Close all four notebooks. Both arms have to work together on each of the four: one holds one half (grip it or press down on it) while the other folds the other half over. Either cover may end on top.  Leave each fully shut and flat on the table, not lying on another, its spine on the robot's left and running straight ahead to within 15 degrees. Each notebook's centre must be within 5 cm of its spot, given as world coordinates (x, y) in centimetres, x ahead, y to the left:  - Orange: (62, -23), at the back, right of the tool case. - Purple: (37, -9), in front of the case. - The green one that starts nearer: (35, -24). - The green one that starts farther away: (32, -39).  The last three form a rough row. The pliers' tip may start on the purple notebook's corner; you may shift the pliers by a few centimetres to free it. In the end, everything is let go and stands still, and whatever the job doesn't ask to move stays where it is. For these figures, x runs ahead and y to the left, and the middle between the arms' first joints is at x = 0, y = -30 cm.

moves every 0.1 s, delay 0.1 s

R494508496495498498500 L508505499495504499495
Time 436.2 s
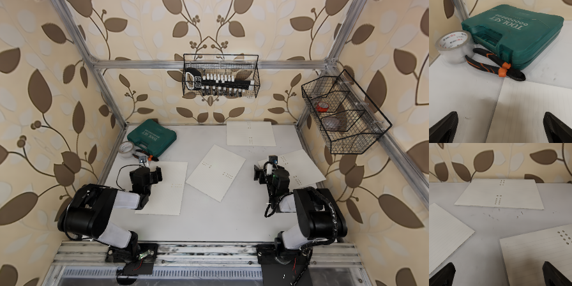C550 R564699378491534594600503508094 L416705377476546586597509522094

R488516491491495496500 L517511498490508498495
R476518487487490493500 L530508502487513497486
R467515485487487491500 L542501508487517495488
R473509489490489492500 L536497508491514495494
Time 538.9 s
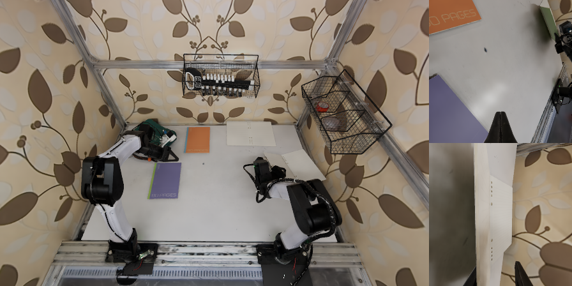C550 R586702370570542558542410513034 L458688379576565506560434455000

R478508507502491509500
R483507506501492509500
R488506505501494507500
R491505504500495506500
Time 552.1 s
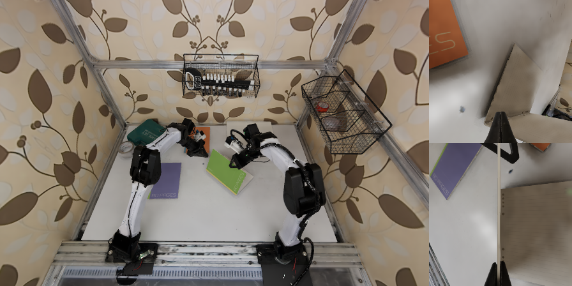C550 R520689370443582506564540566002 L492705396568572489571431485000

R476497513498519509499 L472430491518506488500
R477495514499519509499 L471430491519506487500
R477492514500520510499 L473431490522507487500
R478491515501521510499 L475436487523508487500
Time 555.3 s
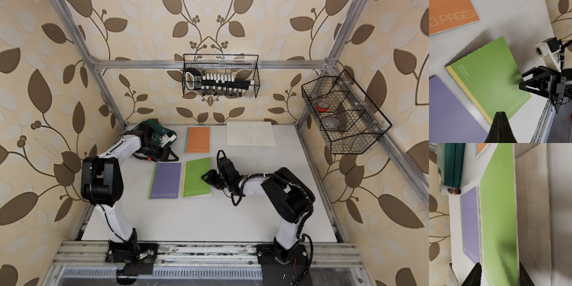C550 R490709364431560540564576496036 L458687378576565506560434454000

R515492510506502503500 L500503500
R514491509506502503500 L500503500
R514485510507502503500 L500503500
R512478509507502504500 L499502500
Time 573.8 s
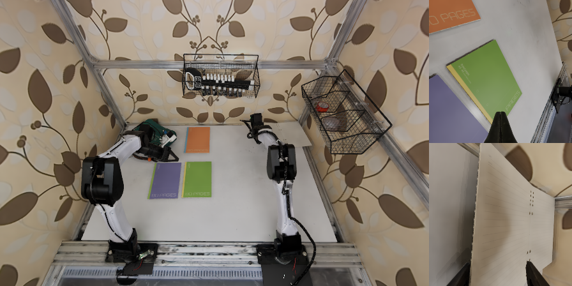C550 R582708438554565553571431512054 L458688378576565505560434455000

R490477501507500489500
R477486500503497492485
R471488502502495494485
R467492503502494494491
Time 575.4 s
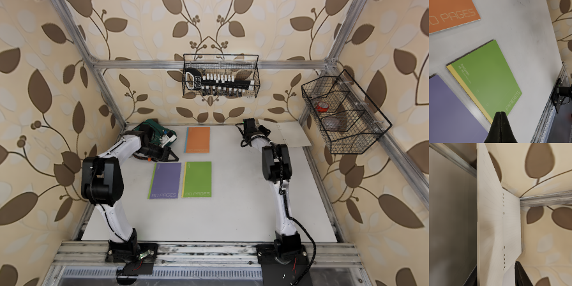C550 R580705439571542556549413504034 L458688378576565505560434455000

R503492500
R503489500
R502489500
R502492500
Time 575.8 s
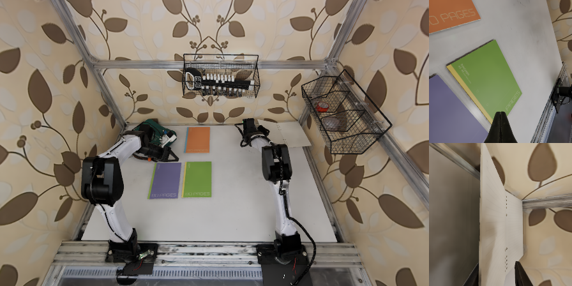C550 R579705439570544557550414505034 L458688378576565505560434455000

R502498500
R501503499
R501504499
R501504499
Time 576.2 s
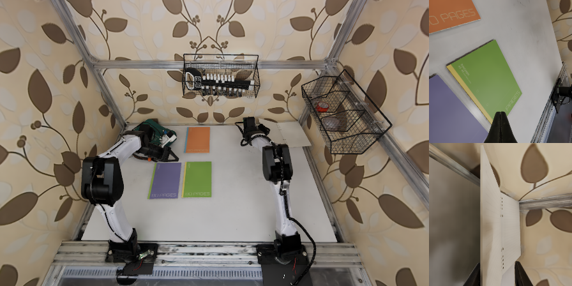C550 R579703439569543558550414504034 L458688378576565505560434455000

R501503499
R501503499
R501503500
R501503500
R500502500
hold
R503503500
R505505500
R505505500
R505504500
R503503501
R502502501
R502502501
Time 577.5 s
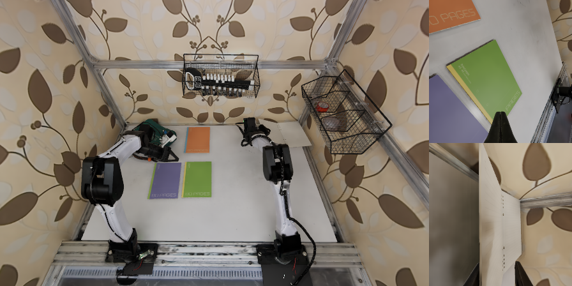C550 R580703438570543557550414504034 L458688378576565505560434455000

R502502502
R502501502
R501501502
hold
R500502501
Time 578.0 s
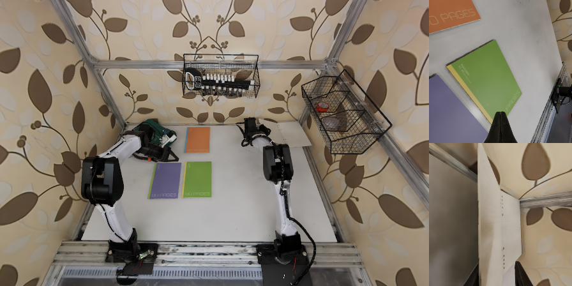C550 R581703439570543557551414503034 L458688378576565505560434455000

R499502501
R499502500
R499502500
R499502500499500500467
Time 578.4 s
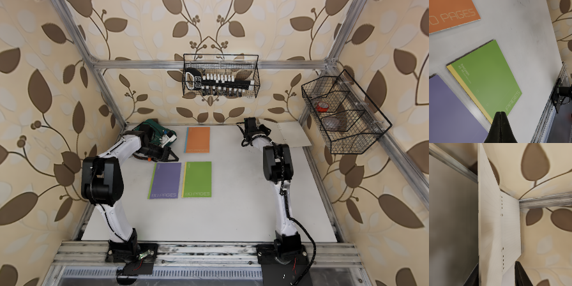C550 R581703439570543557550414503034 L458688378576565505560434455000

R499502500499500500467
R500502500499500500487
R500503500
R500503500
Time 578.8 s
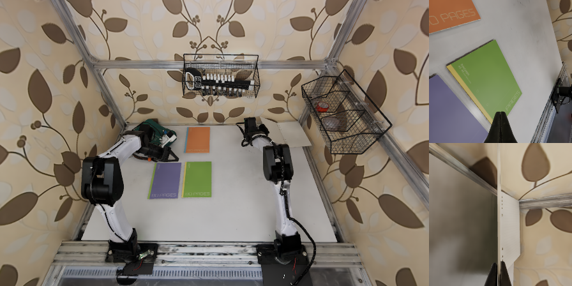C550 R581703439570543557549413504002 L458688378576565505560434455000

R499502500
R495497499504499501499
R492491498508498500499
R483490485509494499499
R477488474509491500499
R479488476507491501499
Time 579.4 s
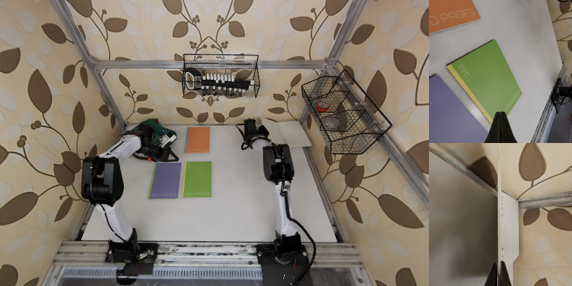C550 R580703436570539560547412502002 L458688378576565505560434455000

R473487477506490501499
R471488476506489502499
R469488470505488502499
R467489467504487502499
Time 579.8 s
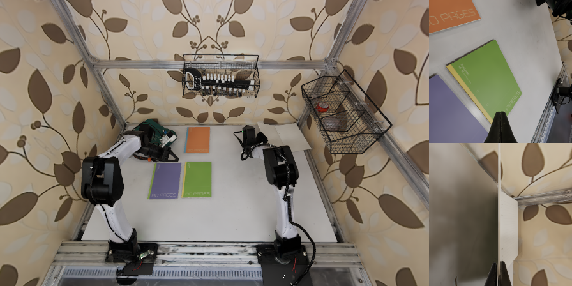C550 R576704426566538565545411505002 L458688378576565505560434455000

R468489467504487502499
R469489467504487502499
R470490466504487502499
R470490465504488502499
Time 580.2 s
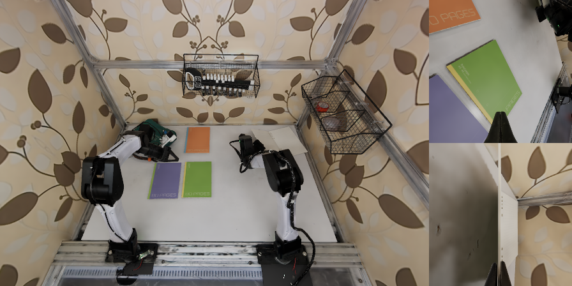C550 R568704413560538571543411511002 L458688378576565505560434455000

R471490466504488502499
R471491465504488502499
R471491464504488502499
R472491464504489502499
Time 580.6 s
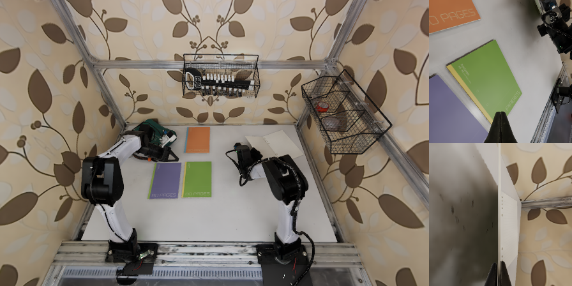C550 R561705401552538576541410517002 L458688378576565505560434455000

R473492463503489502499
R474492462503489503499
R476493462503489503499
R476494461503489502499
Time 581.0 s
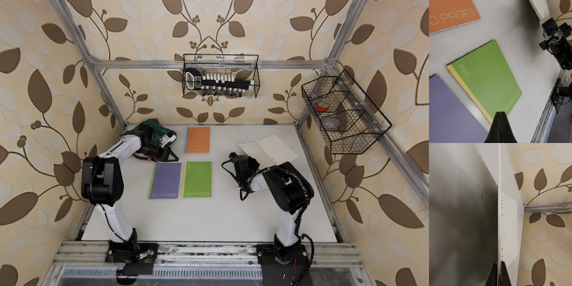C550 R554705389544538581538410522002 L458688378576565505560434455000

R476496461502490502499
R478496461502490501499
R479497460501490501499 L506500504499497500500
R481498458501491500499 L511500508499495501500
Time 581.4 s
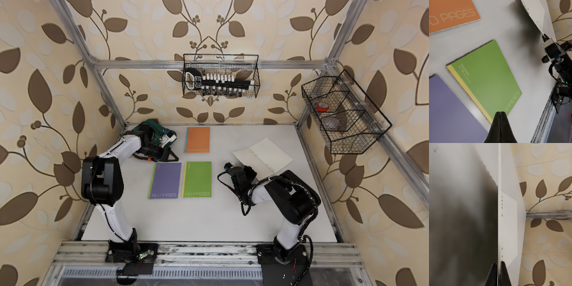C550 R547705377534538586535410526002 L458688378576565505560434455000

R483499459500491500499 L514500511498494501500
R484500458500492499499 L524501513497493502500
R486501457499492498499 L532501515495491503500
R488501458499492498499 L535501517495491503500
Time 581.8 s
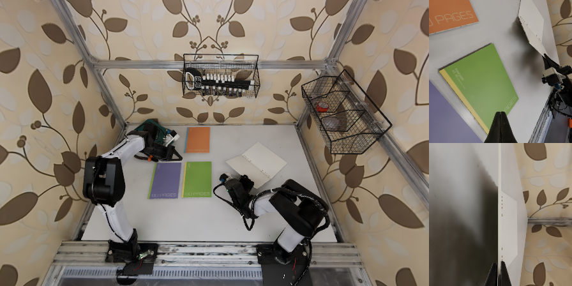C550 R540705365525538589532410530002 L463688380575566506562433460000

R490502458499492497499 L538502519494491502500
R491502459499492496499 L538503520493490502500
R492502459500492496499 L538505519493489503500
R492502461500492496499 L540507517493490503500
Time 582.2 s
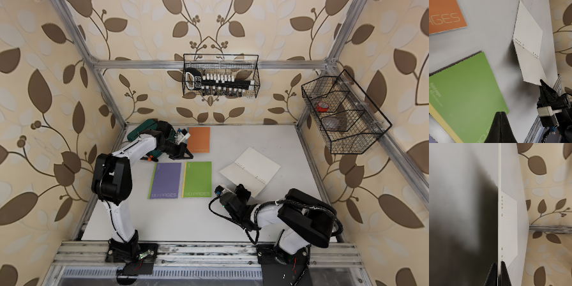C550 R533705353515538591529410533002 L477688383574567505565431468000

R492502463500492496499 L541507517493490503500
R493501465501493497499 L539508518493490502500
R493501469501493497499 L539511517493490502500
R493501473500494498499 L539513516493490503500
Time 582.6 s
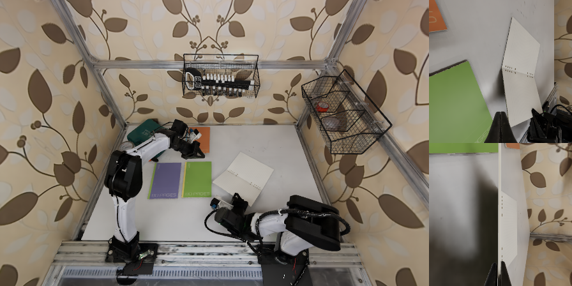C550 R527705342505538593524410535002 L491691385572569503568430478000

R492500477500494499499 L539513516494490503500
R491500480500494500499 L539514516494490503500
R491500483500494501499 L539516515493490503500
R491500485500495501499 L537517515493491503500
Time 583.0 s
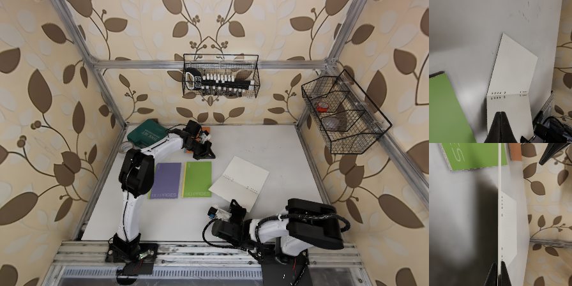C550 R523706335499537593522409536002 L504695388570571501571430487000

R492499488499496502499 L537519514493491503500
R492499491499497502499 L536522512493492503500
R493499493499497503499 L533522510493492503500
R494499495499498503499 L533524511494493502500
